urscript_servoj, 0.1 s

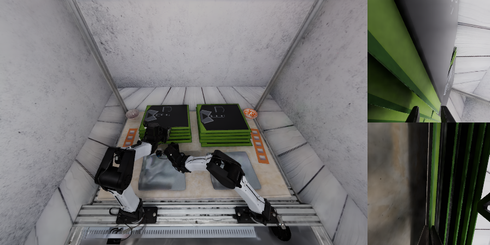R joints 60 137 86 21 41 -66, 399 146 48, 91 22 -36, 36 5 93, 4. L joints -12 102 51 23 17 -85, 467 164 117, 77 -44 -45, 42 -17 89, 22. Camera -59 61 801, 66 0 -75, 0 -100 -1
servoj([1.0393, 2.3965, 1.5079, 0.3594, 0.7184, -1.1600]) # right
rq_move(244) # right
servoj([-0.2050, 1.7802, 0.8975, 0.3942, 0.2893, -1.4862]) # left
rq_move(198) # left

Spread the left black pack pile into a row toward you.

servoj([1.0376, 2.3961, 1.5020, 0.3542, 0.7028, -1.1566]) # right
rq_move(255) # right
servoj([-0.2008, 1.7829, 0.8735, 0.4219, 0.2863, -1.5012]) # left
